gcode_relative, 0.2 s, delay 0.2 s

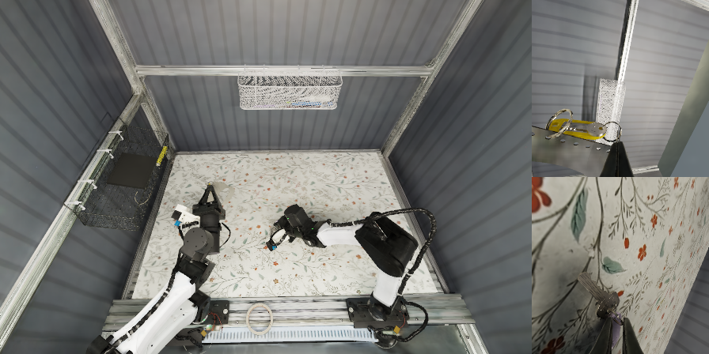R 310 27 21, 46 55 -70, 50 49 71, 10. L 295 246 320, 97 8 21, -22 16 96, 2. Camera -104 78 900, 61 -1 -79, -2 -100 0

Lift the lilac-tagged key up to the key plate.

T1 G91 G1 X0.2 Y-0.8 Z-1.1 A-2.9 B5.5 C2.5 S14.8
T2 G91 G1 X0.0 Y0.0 Z0.0 A0.0 B0.0 C0.0 S0.0
